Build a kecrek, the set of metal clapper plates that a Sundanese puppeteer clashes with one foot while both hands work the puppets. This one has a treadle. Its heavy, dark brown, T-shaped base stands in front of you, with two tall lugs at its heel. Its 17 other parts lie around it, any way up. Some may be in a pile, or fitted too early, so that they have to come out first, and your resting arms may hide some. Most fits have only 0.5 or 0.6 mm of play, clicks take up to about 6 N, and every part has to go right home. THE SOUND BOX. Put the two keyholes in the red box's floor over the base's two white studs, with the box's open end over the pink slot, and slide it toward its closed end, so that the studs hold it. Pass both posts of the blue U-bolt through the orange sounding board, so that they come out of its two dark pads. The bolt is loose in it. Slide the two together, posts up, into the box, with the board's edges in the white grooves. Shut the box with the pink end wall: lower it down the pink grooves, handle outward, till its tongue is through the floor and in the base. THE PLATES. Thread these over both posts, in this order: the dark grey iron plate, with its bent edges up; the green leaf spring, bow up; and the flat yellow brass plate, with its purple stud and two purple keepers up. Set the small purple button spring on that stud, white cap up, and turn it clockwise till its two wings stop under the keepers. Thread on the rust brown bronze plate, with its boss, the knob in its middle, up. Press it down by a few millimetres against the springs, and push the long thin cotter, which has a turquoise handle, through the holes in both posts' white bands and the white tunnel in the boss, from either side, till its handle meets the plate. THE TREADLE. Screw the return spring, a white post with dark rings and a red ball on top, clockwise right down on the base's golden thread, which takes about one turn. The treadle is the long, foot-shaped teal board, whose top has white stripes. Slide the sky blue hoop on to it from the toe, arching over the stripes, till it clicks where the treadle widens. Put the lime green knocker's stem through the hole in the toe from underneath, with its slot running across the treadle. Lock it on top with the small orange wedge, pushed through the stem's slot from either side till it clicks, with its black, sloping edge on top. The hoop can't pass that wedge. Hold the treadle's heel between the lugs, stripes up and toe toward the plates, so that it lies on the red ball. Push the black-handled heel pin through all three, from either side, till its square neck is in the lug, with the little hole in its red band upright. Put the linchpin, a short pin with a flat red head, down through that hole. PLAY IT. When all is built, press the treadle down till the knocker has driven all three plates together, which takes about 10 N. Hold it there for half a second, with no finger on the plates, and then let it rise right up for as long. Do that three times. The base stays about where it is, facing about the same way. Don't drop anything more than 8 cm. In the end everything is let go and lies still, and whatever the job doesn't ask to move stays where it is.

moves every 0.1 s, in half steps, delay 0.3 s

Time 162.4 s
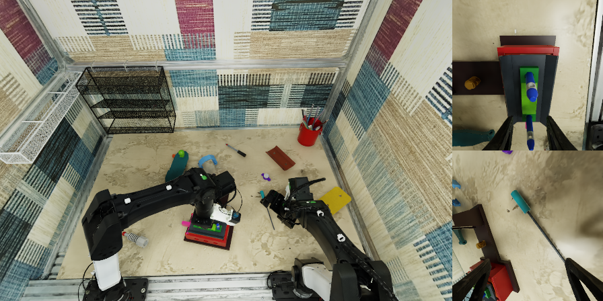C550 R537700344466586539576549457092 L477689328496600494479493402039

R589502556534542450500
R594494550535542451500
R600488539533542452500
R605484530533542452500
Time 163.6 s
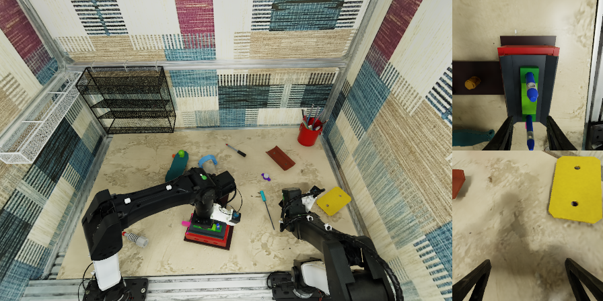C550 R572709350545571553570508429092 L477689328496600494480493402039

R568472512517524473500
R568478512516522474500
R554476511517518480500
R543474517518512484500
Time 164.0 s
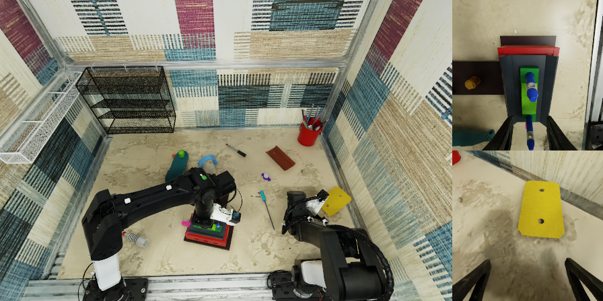C550 R584709347563562547561498421092 L477689328496600494480493402039

R537476521517510488500
R534480518515508489500
R527482520515506492500
R525482523515504492500
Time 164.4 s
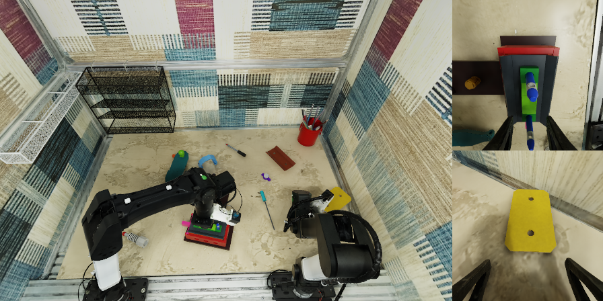C550 R590710348569557544556495417092 L477689328496600494480493402039

R525482523515504494500
R524482525515504494500
R519478524515504494500
R515476523515504494500
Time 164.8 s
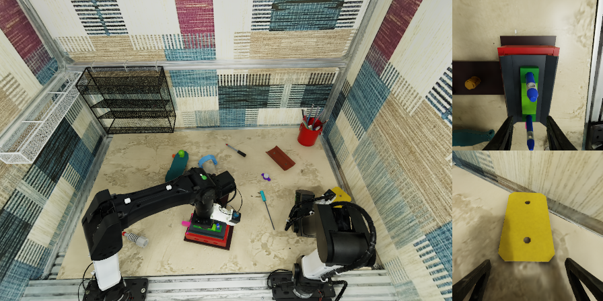C550 R594711348571556543555494417092 L477689328496600494480493402039

R513472522518504494500
R513472522518504494500
R513472519515504494500
R513474516515506494500
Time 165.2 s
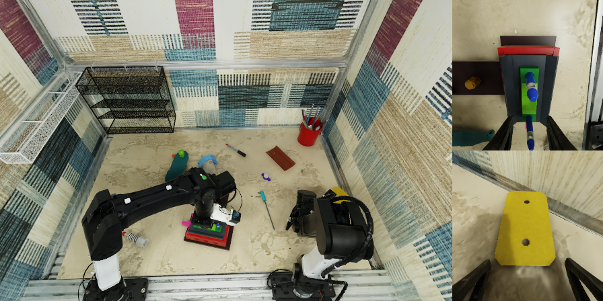C550 R595712349571556543555493417092 L477689328496600494480493402039

R511478515512504495500
R509480511509504495500
R507488504505504497500
R506494499
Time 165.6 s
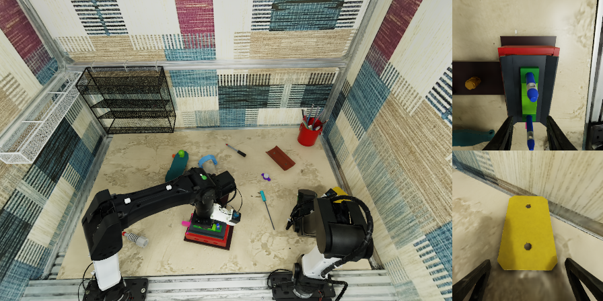C550 R595711350571554545555496417092 L477689328496600494480494402039

R504498498
hold
hold
hold
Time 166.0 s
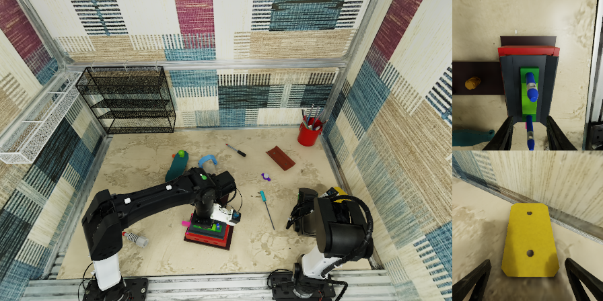C550 R596709352573551546554498416092 L477689328496600494480494402039

hold
R501502498
R504504501
R512510507
R517514514
R517516520
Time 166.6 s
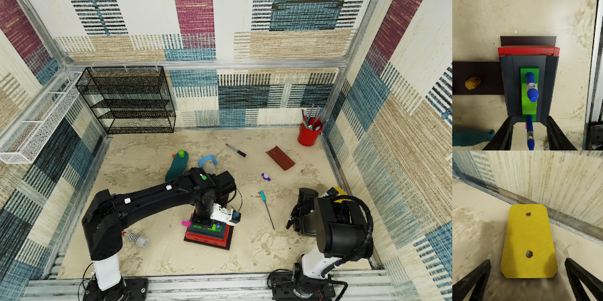C550 R597709351573551545553498415092 L477689328496600494480494402039

R507508519
R505504519504494501500
R503504518503494503500
R506508518503494503500
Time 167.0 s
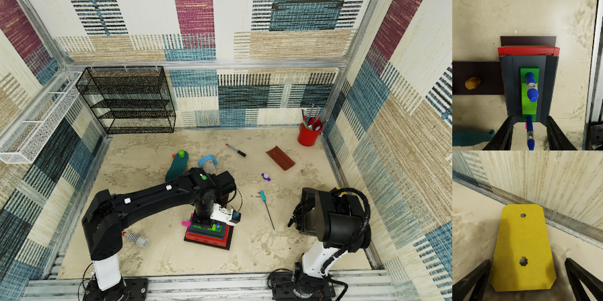C550 R600711352575551542551496414092 L477689328496600494480494402039

R506510518502494501500
R506512518502494501500
R503508515502494501500
R498502512503494503500
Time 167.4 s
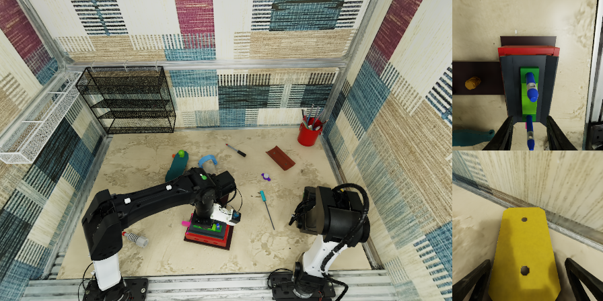C550 R602712353575551542551497414092 L477689328496600494480494402039

R495500509503494503500
R494502508502494504500
R494502508500494503500
R494502508500494503460
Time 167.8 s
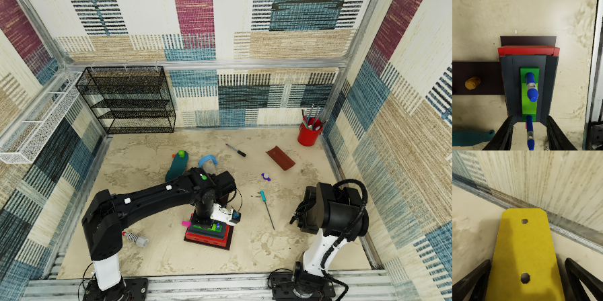C550 R604713355575551543551497414092 L477689328496600494480494402039

R493502505502496501460
R496500502502498501460
R496500502502498501460
R497502500502498501460
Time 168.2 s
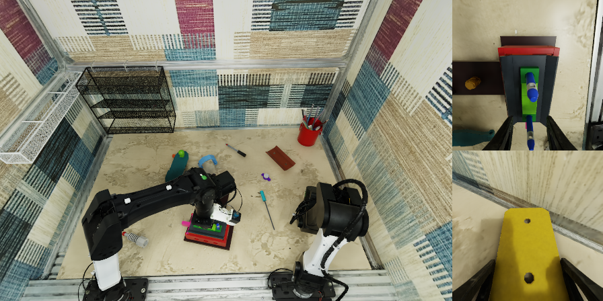C550 R603713355574551544552497415080 L477689328496600494480494402039

R497502500
hold
hold
hold
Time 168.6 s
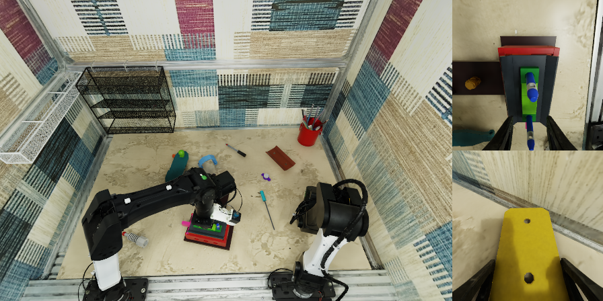C550 R603713356573551545553498415080 L477689328496600494480494402039

R501502496
R501502496
R501502496
R501502496
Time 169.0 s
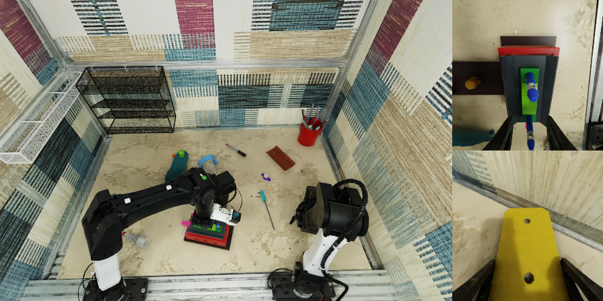C550 R603713356573551546554499416080 L477689328496600494480494402039

R501502496
R501502496
hold
hold
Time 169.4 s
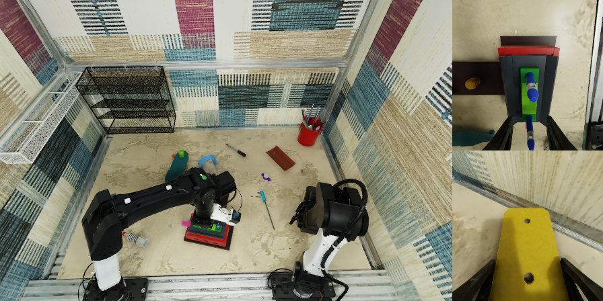C550 R603713356573551546554499416080 L477689328496600494480494402039

hold
R501478496 L510482513507500485500
R503454497 L519464527512498471500
R490434512501498506490 L526444535517498457500
R480422533507496511490 L528430539521498450500
R464434556510492519490 L523432538520500454540
R448450569513488529490 L524442533519502459540
R441464568512488533490 L524452530517502464534
